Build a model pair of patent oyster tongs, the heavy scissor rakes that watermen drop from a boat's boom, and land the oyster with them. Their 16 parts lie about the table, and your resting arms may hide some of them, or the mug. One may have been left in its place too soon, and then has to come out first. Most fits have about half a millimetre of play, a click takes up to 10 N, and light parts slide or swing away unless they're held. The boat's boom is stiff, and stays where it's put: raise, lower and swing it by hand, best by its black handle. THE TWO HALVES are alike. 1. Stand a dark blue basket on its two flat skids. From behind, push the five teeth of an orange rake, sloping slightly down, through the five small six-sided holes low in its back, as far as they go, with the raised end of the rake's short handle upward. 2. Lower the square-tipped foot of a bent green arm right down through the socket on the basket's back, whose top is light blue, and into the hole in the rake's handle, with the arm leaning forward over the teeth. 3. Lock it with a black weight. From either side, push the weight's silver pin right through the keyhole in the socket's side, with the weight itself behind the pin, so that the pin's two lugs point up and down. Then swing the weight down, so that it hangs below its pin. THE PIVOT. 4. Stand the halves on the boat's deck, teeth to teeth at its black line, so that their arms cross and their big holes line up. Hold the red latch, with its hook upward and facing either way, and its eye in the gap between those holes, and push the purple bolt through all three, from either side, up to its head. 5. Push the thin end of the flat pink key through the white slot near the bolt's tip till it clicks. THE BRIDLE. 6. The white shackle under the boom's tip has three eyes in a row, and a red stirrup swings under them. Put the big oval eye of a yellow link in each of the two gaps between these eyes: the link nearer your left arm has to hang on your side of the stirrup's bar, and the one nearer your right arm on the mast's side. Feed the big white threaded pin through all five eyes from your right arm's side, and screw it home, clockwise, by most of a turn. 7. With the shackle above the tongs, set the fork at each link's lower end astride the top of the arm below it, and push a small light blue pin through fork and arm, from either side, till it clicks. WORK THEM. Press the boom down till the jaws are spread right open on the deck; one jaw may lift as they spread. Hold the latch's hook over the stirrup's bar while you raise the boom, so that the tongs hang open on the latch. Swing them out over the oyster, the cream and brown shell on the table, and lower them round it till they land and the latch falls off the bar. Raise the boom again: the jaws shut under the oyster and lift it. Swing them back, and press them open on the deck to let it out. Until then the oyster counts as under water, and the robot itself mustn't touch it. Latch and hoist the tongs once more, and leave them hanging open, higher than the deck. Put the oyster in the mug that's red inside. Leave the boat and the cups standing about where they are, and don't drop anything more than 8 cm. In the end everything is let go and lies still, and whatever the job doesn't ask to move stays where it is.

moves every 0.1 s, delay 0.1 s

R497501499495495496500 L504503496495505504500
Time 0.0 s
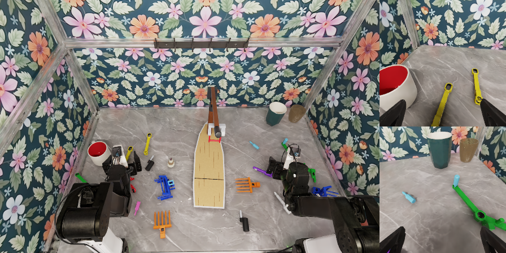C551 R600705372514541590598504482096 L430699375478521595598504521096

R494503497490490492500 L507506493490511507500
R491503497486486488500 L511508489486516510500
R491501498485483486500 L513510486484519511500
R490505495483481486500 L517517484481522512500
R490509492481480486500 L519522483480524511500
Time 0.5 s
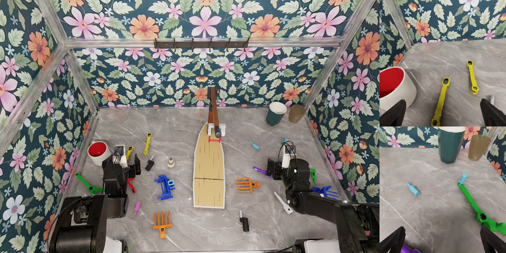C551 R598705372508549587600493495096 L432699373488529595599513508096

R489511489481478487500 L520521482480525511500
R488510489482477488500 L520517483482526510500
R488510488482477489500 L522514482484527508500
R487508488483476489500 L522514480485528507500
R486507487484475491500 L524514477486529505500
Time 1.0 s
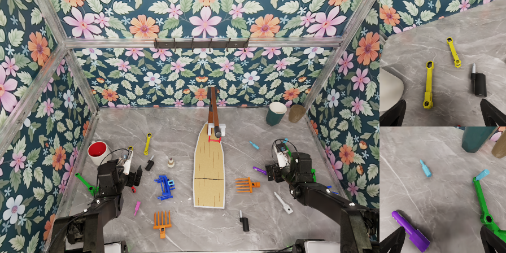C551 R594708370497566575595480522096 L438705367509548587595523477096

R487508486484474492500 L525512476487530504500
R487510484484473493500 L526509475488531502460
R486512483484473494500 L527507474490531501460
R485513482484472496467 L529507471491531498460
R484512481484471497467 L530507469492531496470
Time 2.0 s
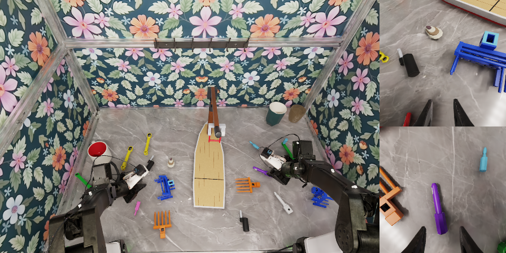C551 R586712363470586542560483578043 L454714349557565550558511419028

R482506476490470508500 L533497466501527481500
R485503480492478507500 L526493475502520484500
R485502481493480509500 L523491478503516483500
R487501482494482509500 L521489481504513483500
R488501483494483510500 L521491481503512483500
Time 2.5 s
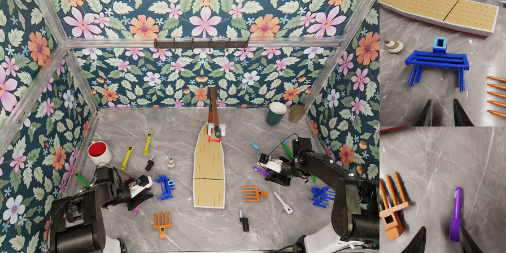C551 R582714359458587527538491592043 L462716340575557533537504407028

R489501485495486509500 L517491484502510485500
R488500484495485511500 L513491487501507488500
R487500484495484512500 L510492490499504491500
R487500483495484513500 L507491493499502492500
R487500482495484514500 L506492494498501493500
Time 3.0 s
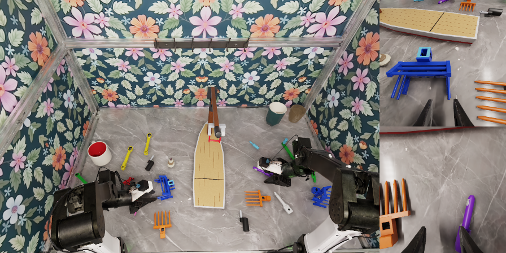C551 R580716357447583515520495598043 L466715337584547527528505404028

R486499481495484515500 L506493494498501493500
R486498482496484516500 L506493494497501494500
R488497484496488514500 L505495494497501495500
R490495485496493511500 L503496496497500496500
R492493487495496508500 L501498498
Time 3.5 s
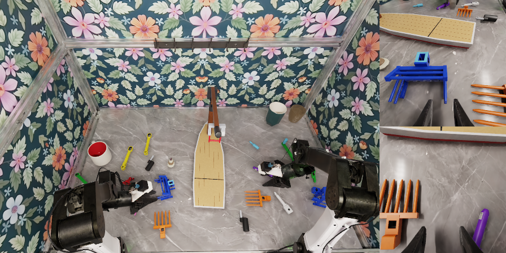C551 R577718354436577505503496600043 L467714336586544526527503404028

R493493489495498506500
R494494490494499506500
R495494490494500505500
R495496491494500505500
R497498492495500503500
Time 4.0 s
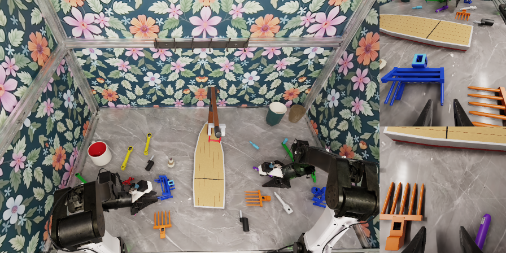C551 R576717353433575503500497600043 L468714335587542525527501404028

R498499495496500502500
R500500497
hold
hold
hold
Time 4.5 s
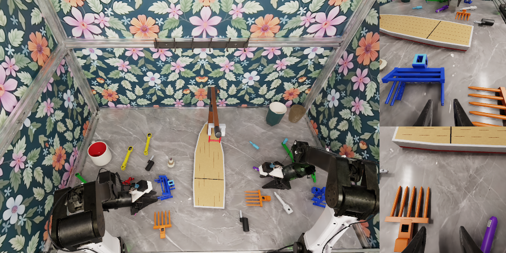C551 R575716351431573500500501600043 L468713335587542525527501404028

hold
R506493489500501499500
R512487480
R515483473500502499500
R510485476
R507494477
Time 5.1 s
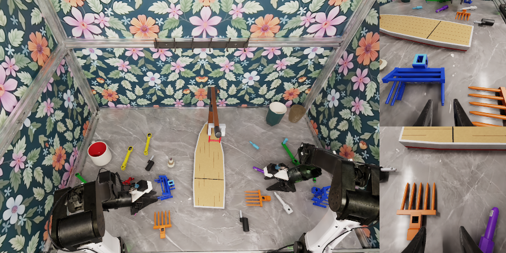C551 R579714348431572501503502600043 L468713335587542525527501404028

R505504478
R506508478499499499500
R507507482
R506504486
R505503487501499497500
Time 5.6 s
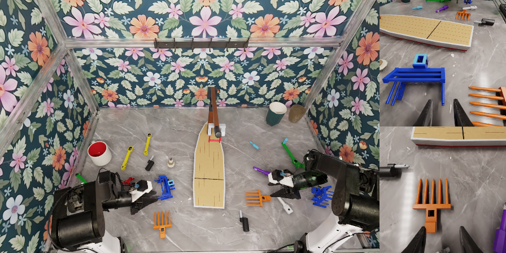C551 R581714341430571501504503600043 L468713335587542525527501404028

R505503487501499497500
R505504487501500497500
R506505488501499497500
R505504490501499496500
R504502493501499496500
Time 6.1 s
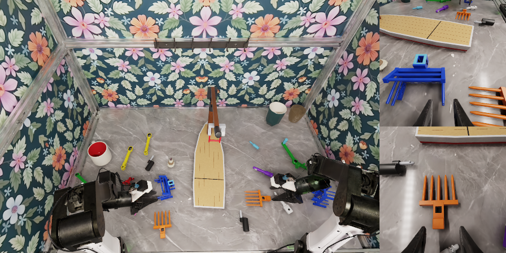C551 R583715338429571502505503600043 L468713335587542525527501404028

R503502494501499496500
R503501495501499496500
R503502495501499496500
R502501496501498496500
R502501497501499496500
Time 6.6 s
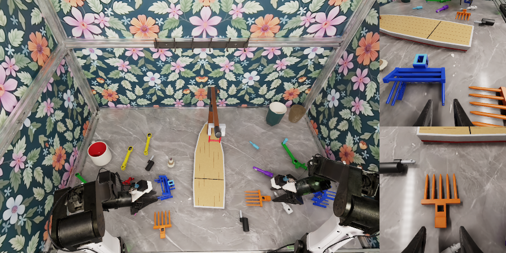C551 R583716337430571502505503600043 L468713335587542525527501404028

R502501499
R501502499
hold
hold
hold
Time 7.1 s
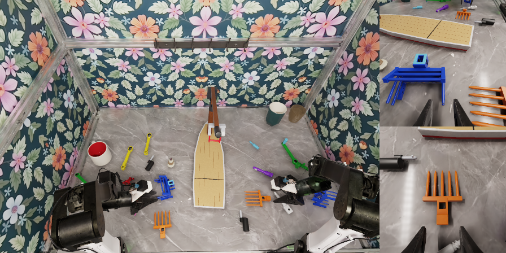C551 R584716336432573502504501600043 L468713335587542525527501404028

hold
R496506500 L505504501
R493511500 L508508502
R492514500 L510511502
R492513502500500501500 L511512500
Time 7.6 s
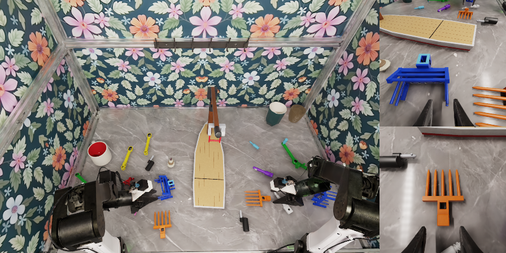C551 R583717336432574502504501600043 L468714337587542526528503404028

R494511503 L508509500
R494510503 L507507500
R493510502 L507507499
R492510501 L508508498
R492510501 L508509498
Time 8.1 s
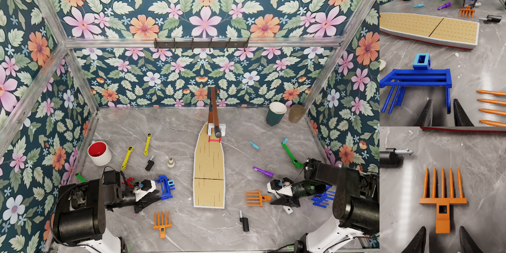C551 R582721336433574503504500600043 L470717338587542526528503404028

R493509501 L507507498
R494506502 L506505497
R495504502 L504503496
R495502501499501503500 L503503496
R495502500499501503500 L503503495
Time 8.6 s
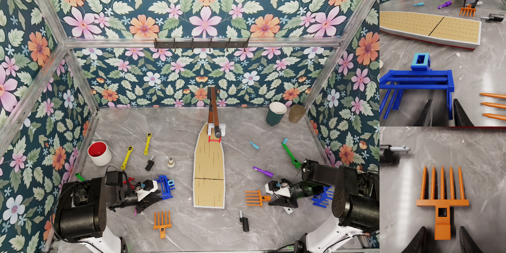C551 R581723336434575503504499600043 L472718338587542527528503404028

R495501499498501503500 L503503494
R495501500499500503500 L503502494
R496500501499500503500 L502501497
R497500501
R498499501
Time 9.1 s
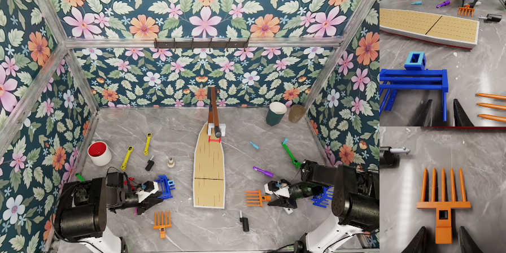C551 R580724336432573503504501600043 L472719337587542525528501404028

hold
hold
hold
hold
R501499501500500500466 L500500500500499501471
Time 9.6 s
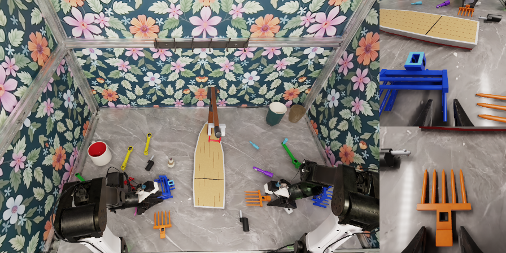C551 R579724336432573502504501600043 L472719337587542525528501404028

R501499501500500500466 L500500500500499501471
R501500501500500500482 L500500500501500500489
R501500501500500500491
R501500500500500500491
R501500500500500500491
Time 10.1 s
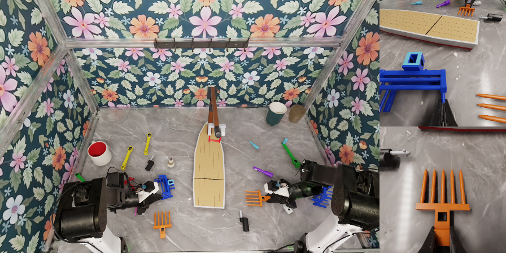C551 R579724336431573502504501600018 L473719337587542526528501404004

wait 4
L500490500
L500480500
L503476502
L506477506500501500497
L516480513498504500497
L526481519497506500497
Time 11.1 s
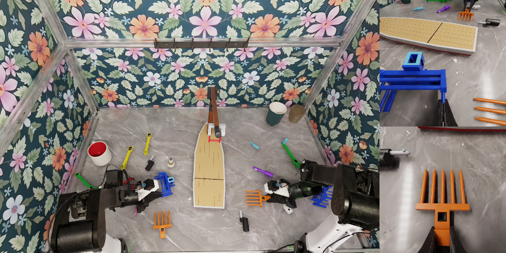C551 R579724336431573502504501600018 L474713337587543526527504404004

L529480523498507500497
L531483526498506500497
L532487528498505500497
L535489529498506500497
L526491524499504499497
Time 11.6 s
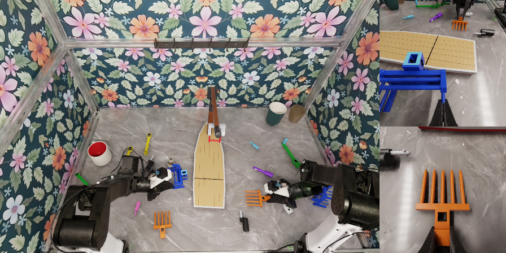C551 R579724336431573502504501600018 L485708343589544515516502401004

L528492525500504499497
L532494524500504499497
L539495526500506499497
L531494523501504499497
L531497523502504499497
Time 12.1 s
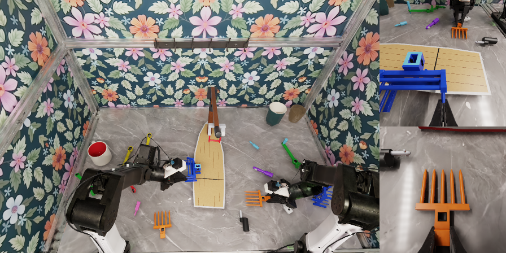C551 R579724336431573502504501600018 L499706351590544505506499400004

L534499522501504498497
L539501523501506498497
L530500518502504498497
L525500516502503498497
L522501515502502498497
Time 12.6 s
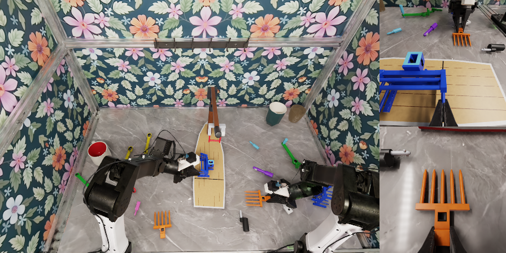C551 R579724336431573502504501600018 L511707357590543498498499400004

L523502516502503498497
L520502513502503498497
L514504510
L510506509
L508507508
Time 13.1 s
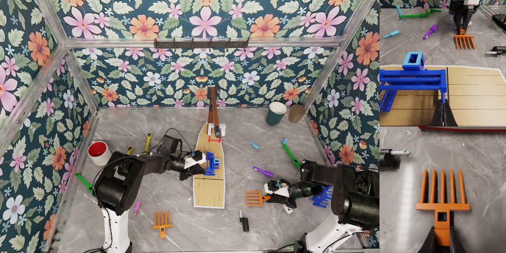C551 R579724336431573502504501600018 L517709359590543495495499400004

L507507508
L506507507
L506507507
L505508506
L505507505
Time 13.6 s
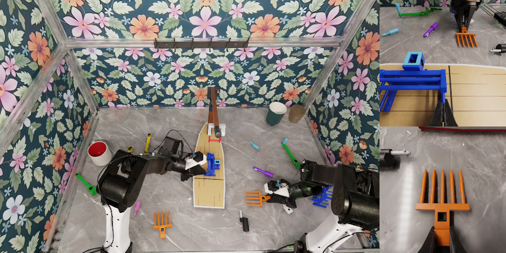C551 R579724336431573502504501600018 L518712360590542495495499400004

L504504504
L504503504
L504502503
L503503503
L503503503
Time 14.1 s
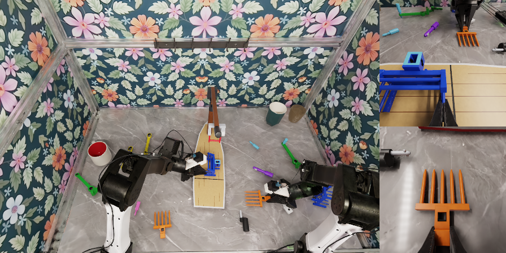C551 R579724336431573502504501600018 L518713361591542495495500400004

L503502503
L502501502
L501501501
hold
hold
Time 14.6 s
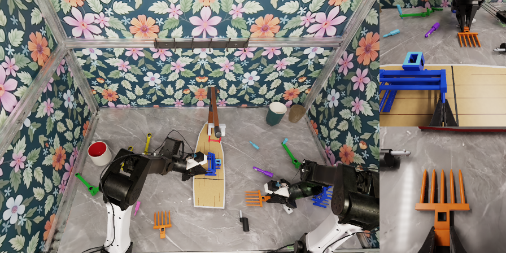C551 R579724336431573502504501600018 L519713361591541496495501400004

hold
R500487500
R500474500
R500468501
R500467500
R498475499
R496483500
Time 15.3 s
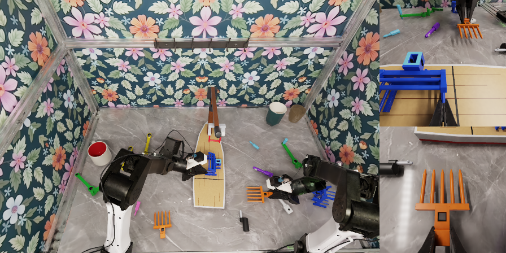C551 R580716338432573503504500600018 L519713361591541496495501400004

R491486514499500498490
R486487528499500496490
R488490526499500497490
R488494528498502497490
R487497530497503496490
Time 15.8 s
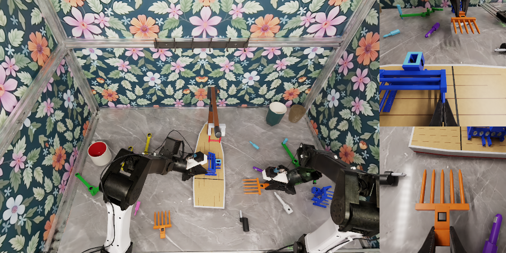C551 R576710344433574501501499600018 L519713361591541496495501400004

R483495538498502495490
R487496532500502496490
R488497531500503496490
R489498527500503496490
R486497530500502496490
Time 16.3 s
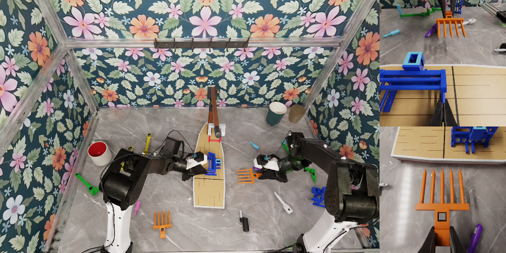C551 R570708355435576499502502600018 L519713361591541496495501400004

R487497527501502497490
R492499520501503498490
R494500516501503498490
R494500516501502498490
R493499517502501498490
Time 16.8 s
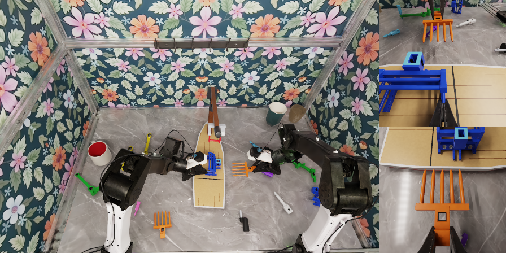C551 R566707362437577499502503600018 L519713361591541496495501400004

R493499516502501498490
R494499513
R494499513
R494499514
R495500512
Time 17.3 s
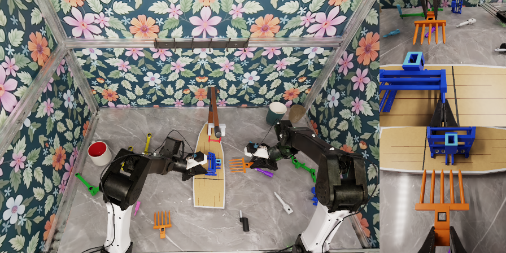C551 R564707366437578499503503600018 L519713361591541496495501400004

R497500509
R498501506
R498501505
R498501505
R498501505
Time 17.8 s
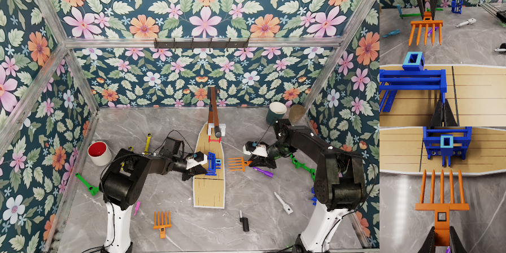C551 R563706367437578500503503600018 L519713361591541496495501400004

R499500505
R500500505
R500500504
R500500503
hold
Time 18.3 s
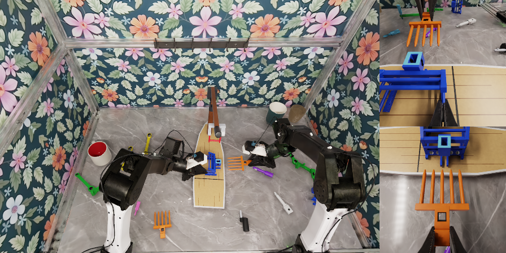C551 R563707368438579500504502600018 L519713361591541496495501400004

hold
hold
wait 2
R494503500
R488506500
R484509501500501500490
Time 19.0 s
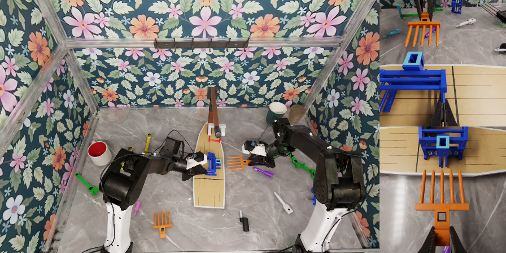C551 R562707369438579501503501600018 L519713361591541496495501400004

R483512500
R485514499
R487514498499503500490
R491512499499503499490
R493510499
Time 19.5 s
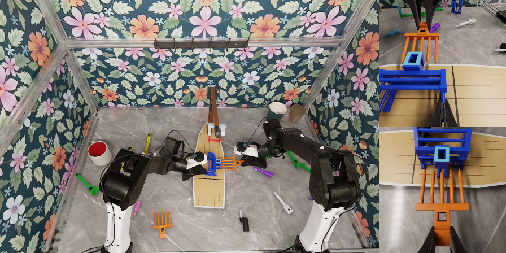C551 R555709369438579502503500600018 L519713361591541496495501400004

R494508500
R494509498
R493510497
R493510496
R495509497
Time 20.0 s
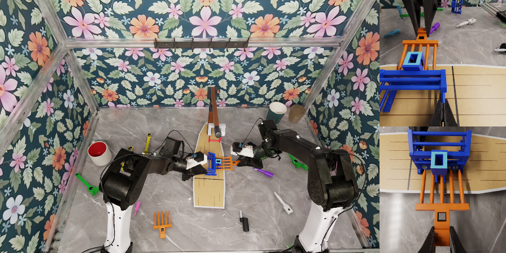C551 R552711370439579503505500600018 L519713361591541496495501400004

R498508496
R500507496
R501506496
R501506495
R501506495
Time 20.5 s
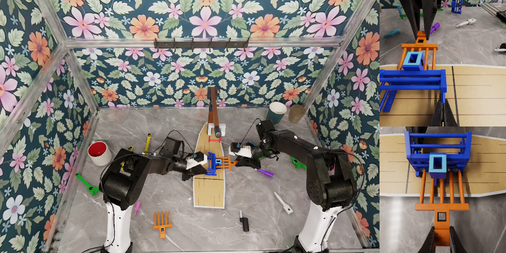C551 R550712370439579503505500600018 L519713361591541496495501400004

R501505496
R501502498
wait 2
R499501500
R497501500
R496501500
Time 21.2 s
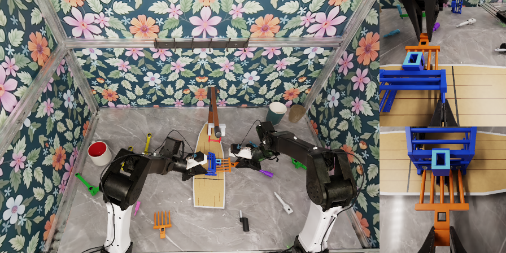C551 R551713369439579503505501600018 L519713361591541496495501400004

R495501500
R496501500
R496501500
R496501500
R496501500
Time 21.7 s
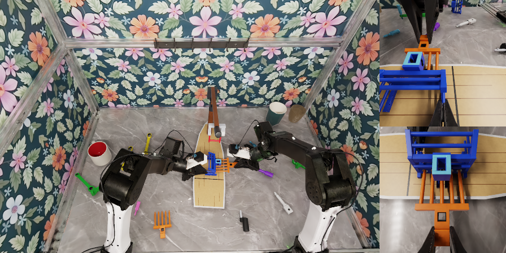C551 R549713369439579502505501600018 L519713361591541496495501400004

R496502500
R496502500
R496502500
R495501501
R497501500
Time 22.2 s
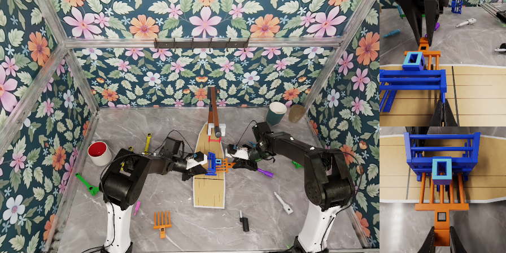C551 R547714369439579503505501600018 L519713361591541496495501400004

R498500500
hold
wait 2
R495501500
R490502501
R487503501
